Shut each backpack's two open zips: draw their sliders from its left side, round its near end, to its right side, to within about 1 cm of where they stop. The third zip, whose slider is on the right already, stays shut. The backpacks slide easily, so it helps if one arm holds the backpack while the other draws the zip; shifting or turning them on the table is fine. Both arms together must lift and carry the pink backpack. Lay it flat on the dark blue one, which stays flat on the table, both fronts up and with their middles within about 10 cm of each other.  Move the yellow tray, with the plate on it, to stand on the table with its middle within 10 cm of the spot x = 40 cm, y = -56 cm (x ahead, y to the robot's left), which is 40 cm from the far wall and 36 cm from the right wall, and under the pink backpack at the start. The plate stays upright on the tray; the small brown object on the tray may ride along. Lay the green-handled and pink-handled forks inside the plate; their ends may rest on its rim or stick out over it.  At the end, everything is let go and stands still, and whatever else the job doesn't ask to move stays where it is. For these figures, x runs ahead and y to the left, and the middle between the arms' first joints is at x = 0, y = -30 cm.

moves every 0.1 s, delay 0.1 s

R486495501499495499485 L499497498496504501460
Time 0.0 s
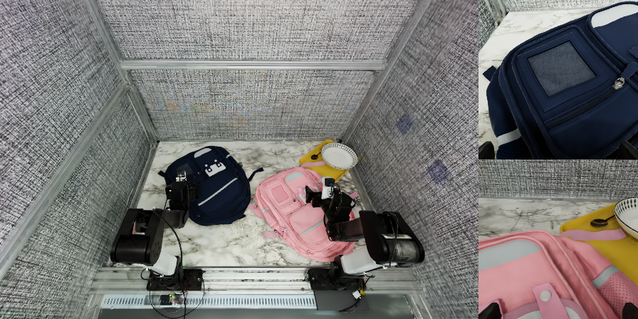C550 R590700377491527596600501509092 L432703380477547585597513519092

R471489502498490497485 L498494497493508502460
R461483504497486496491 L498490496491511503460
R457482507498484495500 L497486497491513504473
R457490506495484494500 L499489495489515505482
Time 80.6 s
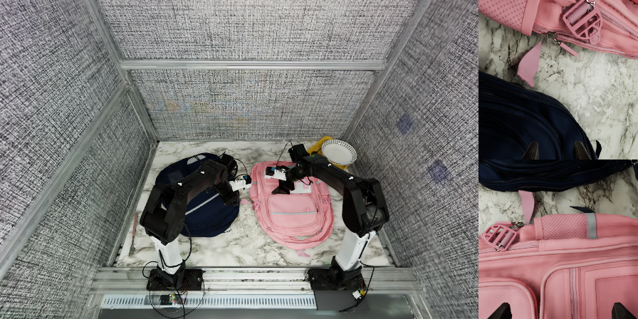C550 R540699374439579508501491600076 L496702358535594497548479415026

R524495472498490502500 L529496504501485496500
R523497471498489502500 L528497505502484495500
R524499467497488502500 L529498507501482495500
R530501463496487502500 L535498505501481495500
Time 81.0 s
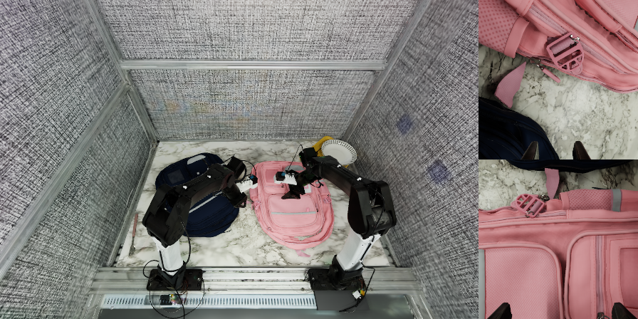C550 R549700368439579501494494600076 L505703355538593498558475423026

R524498471497490502500 L528497507503485496500
R522502470497489503500 L526503509503484496500
R522507468496488503500 L525510511502482497500
R526513464495487503500 L528515509502480497500
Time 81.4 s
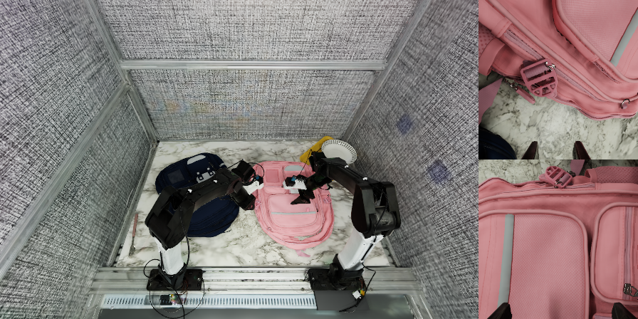C550 R558703362438579495488497599076 L513702353541591501567471432026

R519513471495490502500 L523513510502485498500
R508512478496492502500 L513512512503489499500
R500512484496494502500 L505509516504492500500
R497512486496495502500 L502507515504495500500
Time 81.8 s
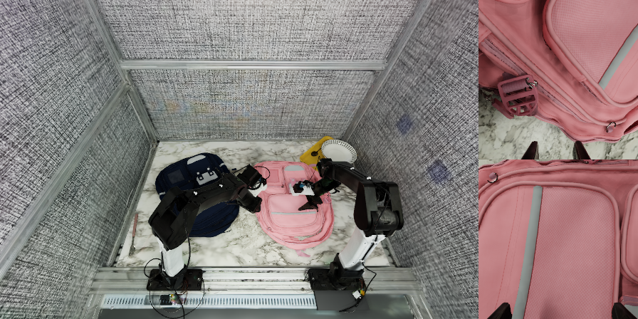C550 R564707358438578491483498599076 L518704351542590504573468439026

R497512489497496502500 L501507515504496500500
R497512491497497501500 L501507514504497501500
R497513492498497501500 L501506511504498501500
R497515492498498501500 L500505508503499501500
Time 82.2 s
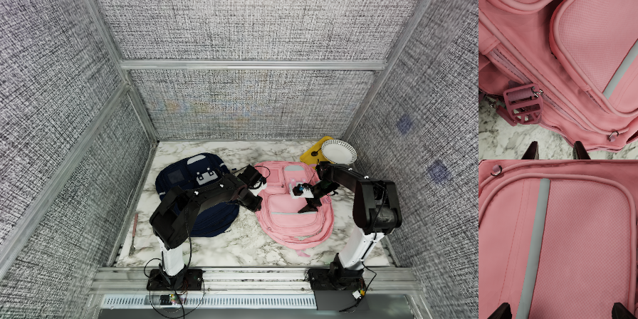C550 R564710357438578490482498598076 L519705353542590507574470440026

R497518492497498501500 L500501505
R497519492497498501500 L499500502
R499518493497497500500
R501517491497497498500
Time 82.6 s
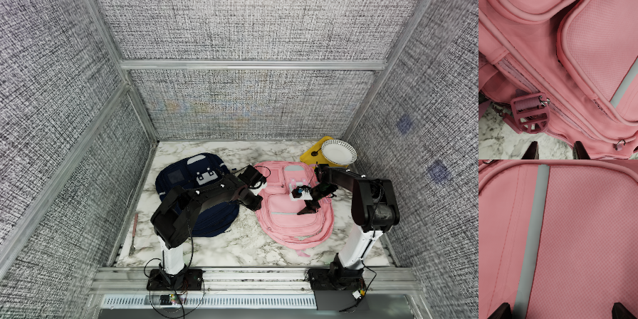C550 R564714357437577490482498598076 L519706355542590509575471440026

R507523492498497494500
R511529493498496490500
R514532493498496488500
R516535493497496486500
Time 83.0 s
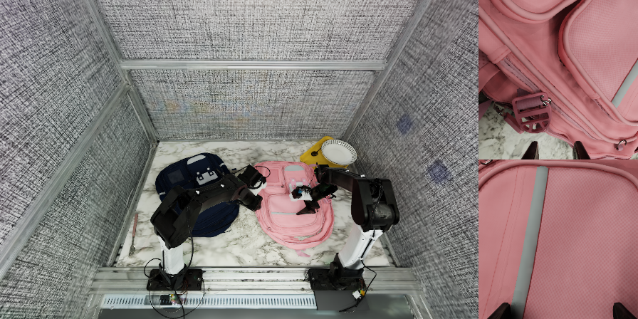C550 R563714357436576491481496598076 L519706355542590509575471440026

R518538492497496484500
R520540493497497483500
R522542493497497482500
R524545493497497481500
